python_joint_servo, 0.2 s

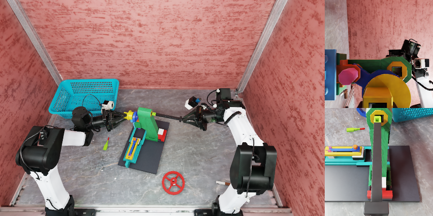R joints -2 95 79 -54 -59 -67, 352 -174 217, 20 85 -49, 97 -23 0, 10. L joints -5 109 48 64 70 -92, 391 107 182, 26 -97 0, 0 0 100, 22. Camera -123 -66 882, 63 -1 -78, 0 -100 1
right.servo_j([-0.042, 1.662, 1.374, -0.946, -1.036, -1.178])
right.gripper.move(0.010)
left.servo_j([-0.089, 1.907, 0.834, 1.117, 1.215, -1.606])
left.gripper.move(0.022)

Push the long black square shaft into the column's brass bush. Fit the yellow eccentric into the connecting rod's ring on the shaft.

right.servo_j([-0.037, 1.667, 1.369, -0.929, -1.030, -1.170])
right.gripper.move(0.000)
left.servo_j([-0.094, 1.913, 0.828, 1.132, 1.218, -1.606])
left.gripper.move(0.000)
